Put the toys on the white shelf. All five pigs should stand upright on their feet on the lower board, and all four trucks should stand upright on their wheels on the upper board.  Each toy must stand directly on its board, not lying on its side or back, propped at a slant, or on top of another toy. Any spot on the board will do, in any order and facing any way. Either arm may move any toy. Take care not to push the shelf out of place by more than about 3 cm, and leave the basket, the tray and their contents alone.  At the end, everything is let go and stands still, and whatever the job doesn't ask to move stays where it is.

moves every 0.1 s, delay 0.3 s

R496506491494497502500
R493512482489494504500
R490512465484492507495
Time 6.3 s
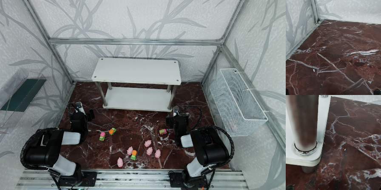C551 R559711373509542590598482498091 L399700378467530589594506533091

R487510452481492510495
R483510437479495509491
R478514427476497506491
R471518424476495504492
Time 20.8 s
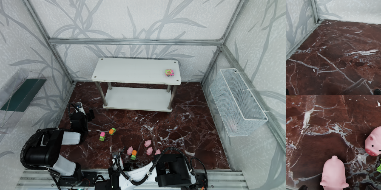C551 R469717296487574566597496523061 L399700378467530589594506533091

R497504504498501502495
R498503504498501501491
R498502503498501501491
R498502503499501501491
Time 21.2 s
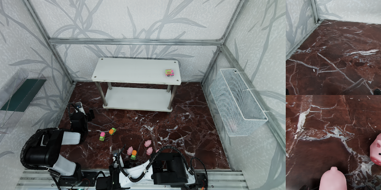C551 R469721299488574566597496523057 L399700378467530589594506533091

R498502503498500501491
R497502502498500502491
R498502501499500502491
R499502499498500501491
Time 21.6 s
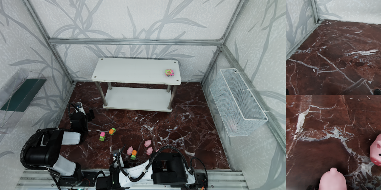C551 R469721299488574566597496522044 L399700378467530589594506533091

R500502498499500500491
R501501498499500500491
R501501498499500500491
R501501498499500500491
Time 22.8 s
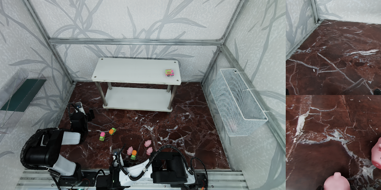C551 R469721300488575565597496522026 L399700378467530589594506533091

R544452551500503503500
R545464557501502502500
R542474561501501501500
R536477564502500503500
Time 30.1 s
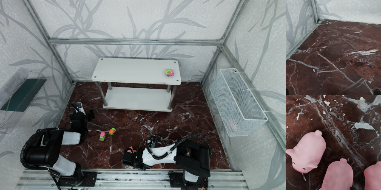C551 R512721314523583551592499461025 L399700378467531589594506533091

R511484497498498493506
R513468502497496492500
R513455506497494493500
R509449527498494498500
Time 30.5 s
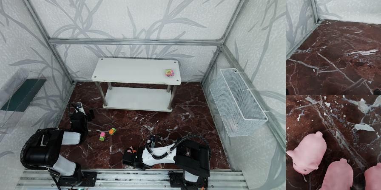C551 R513721314524582551592498461025 L399700378467531589594506533091

R506450544499495500500
R505456562499496500500
R501459569499495500500
R497467575500495501500
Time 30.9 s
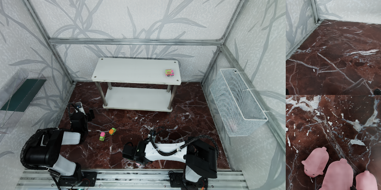C551 R514709320524583551593496463025 L399700378467531589594506533091

R493478578500494502500
R497492579499495502500
R501497579499496503500
R506499576499497504500
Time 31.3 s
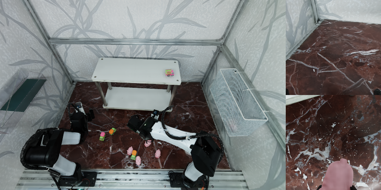C551 R517696344525582551591497460025 L399700378467531589594506533091

R508498572500498505500
R508501564502498505500
R507503557503499506500
R503508546503499506500
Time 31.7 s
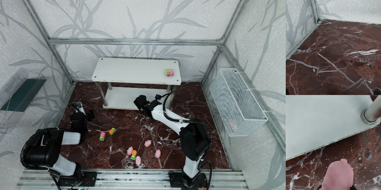C551 R523697370529583548590494456025 L399700378467531589594506533091

R500511539504499507500
R497512525503499506500
R495511514502500505500
R491504509502499505500
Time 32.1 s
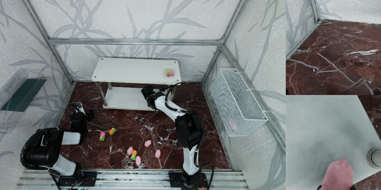C551 R530700386531583547588494453025 L399700378467531589594506533091

R490500507502499506500
R490497506503499506500
R490497506503499506500
R490497506503499506500
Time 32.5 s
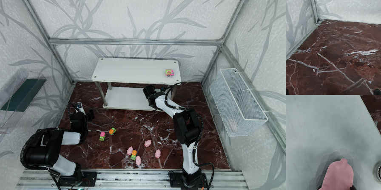C551 R532705389532583546587493452025 L399700378467531589594506533091

R490497506502499506500
R492497505502499505500
R494497504502499504500
R496497503
R498497502
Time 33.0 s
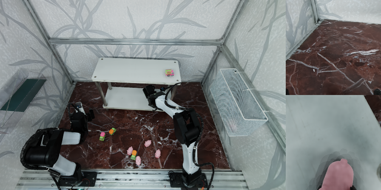C551 R531705389530583546588495452025 L399700378467531589594506533091

R500498501
R501498500
R501498500
R501498500
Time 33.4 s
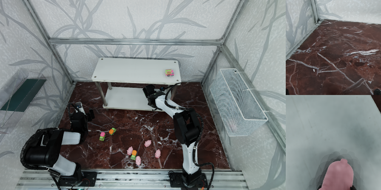C551 R530705391527584548588499453025 L399700378467531589594506533091

R501498499
R501498499
R501498499
R501498499
R501498500
hold
R501498499
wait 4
R500499499500500499529
R500499499500500499529
R500499500500500499517
R500499499
hold
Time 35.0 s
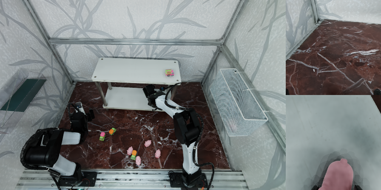C551 R530705391527584548588499453044 L399700378467531589594506533091

hold
R501497492499502499500
R501495484498504499500
R495488471499504499500
R487483461
R485483454500500500500
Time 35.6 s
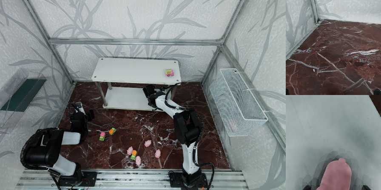C551 R530704390528584547588498452053 L399700378467531589594506533091

R489485453501498500500
R498496446501500500500
R503505441501502500500
R503516430499504499507
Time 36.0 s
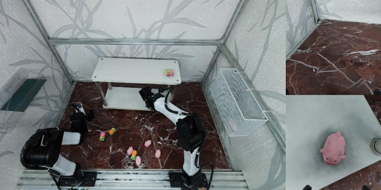C551 R525696380526583550588500453053 L399700378467531589594506533091

R503522423499505499507
R503525419498505498500
R506525417498505498500
R507523419498504498500
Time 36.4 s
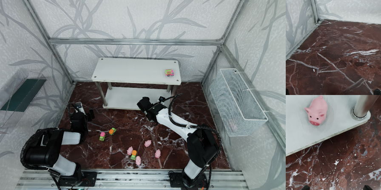C551 R525695360525582551589502454057 L399700378467531589594506533091

R509523419498504498500
R510521422498502497500
R510520425498501496500
R509518439499499496500
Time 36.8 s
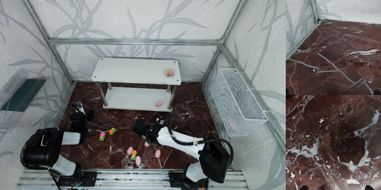C551 R522701333523583551590502457059 L399700378467531589594506533091

R507517450499498497500
R510516470499499495500
R511516483499498493500
R513514492498499492500
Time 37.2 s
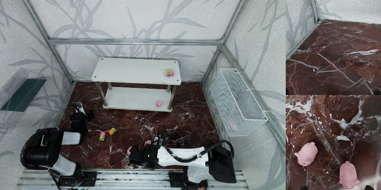C551 R519705310516583553593505465059 L399700378467531589594506533091

R513512495498500492500
R511510496498500493500
R510510496498500493500
R510510496498500493500
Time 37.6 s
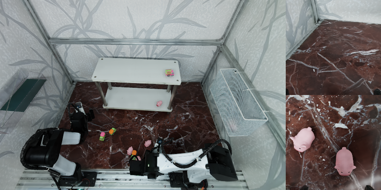C551 R519706305514583554594505467059 L399700378467531589594506533091

R510509496498500493500
R509509496498500494500
R507506497498500495500
R505503498499500497500
R503501499
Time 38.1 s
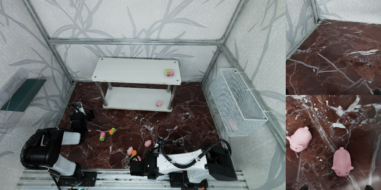C551 R520708305516583554595503467059 L399700378467531589594506533091

R503500499
R502500500
hold
hold
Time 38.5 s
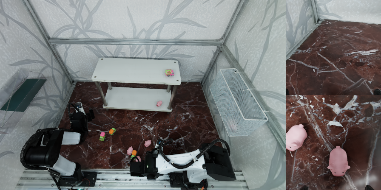C551 R521709304518583553595500467059 L399700378467531589594506533091

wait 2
R498504504500498501500
R496509507500496502500
R497519515500496503500
R497525521501497504500
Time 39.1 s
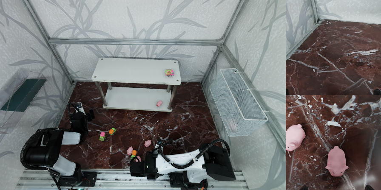C551 R521709304519583553595499468059 L399700378467531589594506533091

R497525523501498504500
R494521521502497505500
R493514516502498504500
R495509512502499503500
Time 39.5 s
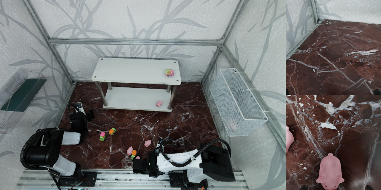C551 R524715306520583552595496468059 L399700378467531589594506533091

R494504509502499503495
R494501507502499503495
R494499506503499502491
R494499506503499502491
